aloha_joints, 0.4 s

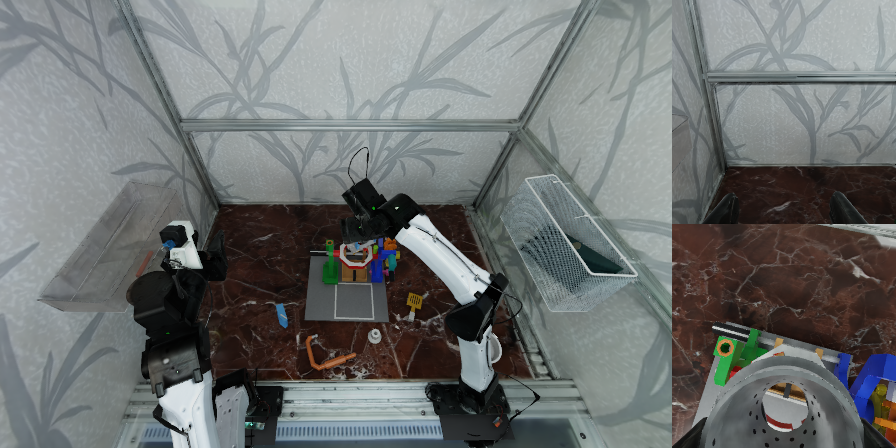R joints 42 116 130 -73 14 25, 383 -11 269, 52 15 -84, 23 -97 -3, 80. L joints 21 36 59 -22 21 -1, 246 331 427, 100 0 0, 0 -100 0, 50. Camera -111 61 894, 64 -1 -77, -1 -100 0
[0.369, 0.629, 1.029, -0.388, 0.359, -0.017, 0.54, 0.737, 2.030, 2.273, -1.270, 0.251, 0.432, 0.86]

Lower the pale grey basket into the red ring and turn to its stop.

[0.369, 0.629, 1.029, -0.388, 0.359, -0.017, 0.54, 0.736, 2.057, 2.254, -1.247, 0.263, 0.426, 0.42]
